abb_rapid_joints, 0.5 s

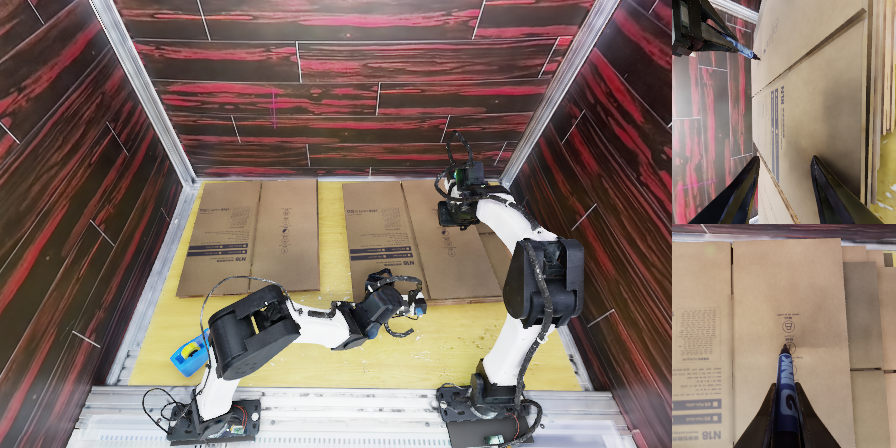R joints -2 105 82 -38 1 0, 452 -319 127, 47 -3 -88, -4 -100 2, 18. L joints -67 115 60 25 -36 60, 287 -118 84, 81 -41 -42, -45 1 -89, 53. Camera -120 35 874, 61 -3 -79, -6 -100 -1
T_ROB_R: MoveAbsJ [-2.2,105.2,82.4,-38.3,0.7,-0.4], vmax, fine, tool0;
T_ROB_R: g_MoveTo 17.9;
T_ROB_L: MoveAbsJ [-67.4,115.3,59.7,25.1,-36.1,59.6], vmax, fine, tool0;
T_ROB_L: g_MoveTo 53.2;

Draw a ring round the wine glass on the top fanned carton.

T_ROB_R: MoveAbsJ [-4.0,100.6,76.9,-39.2,-0.4,-0.3], vmax, fine, tool0;
T_ROB_R: g_MoveTo 0.0;
T_ROB_L: MoveAbsJ [-67.4,115.7,59.5,22.0,-35.5,59.3], vmax, fine, tool0;
T_ROB_L: g_MoveTo 53.6;
